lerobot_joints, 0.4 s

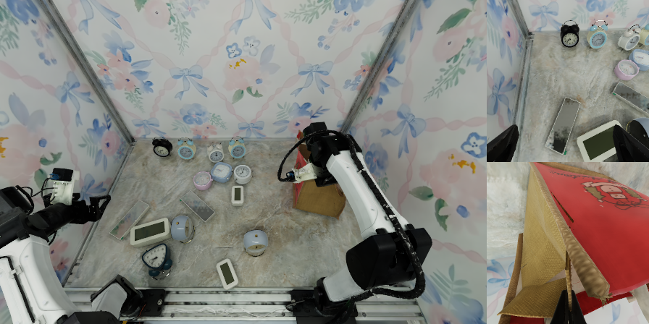R joints 8 93 94 -76 25 -89, 345 -328 232, 29 -38 -88, 96 11 27, 2. L joints 47 55 59 -54 39 36, 244 410 261, 80 -6 -60, -7 -100 0, 92. Camera -46 -48 796, 63 0 -78, 0 -100 0
{"right_j1.pos": 8.3, "right_j2.pos": 92.9, "right_j3.pos": 94.3, "right_j4.pos": -76.0, "right_j5.pos": 24.9, "right_j6.pos": -88.6, "right_grip.pos": 3, "left_j1.pos": 47.0, "left_j2.pos": 55.2, "left_j3.pos": 59.3, "left_j4.pos": -53.7, "left_j5.pos": 39.1, "left_j6.pos": 36.1, "left_grip.pos": 100}

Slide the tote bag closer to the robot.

{"right_j1.pos": 8.2, "right_j2.pos": 93.0, "right_j3.pos": 94.0, "right_j4.pos": -76.5, "right_j5.pos": 24.6, "right_j6.pos": -88.8, "right_grip.pos": 45, "left_j1.pos": 47.0, "left_j2.pos": 55.2, "left_j3.pos": 59.3, "left_j4.pos": -53.7, "left_j5.pos": 39.1, "left_j6.pos": 36.1, "left_grip.pos": 100}
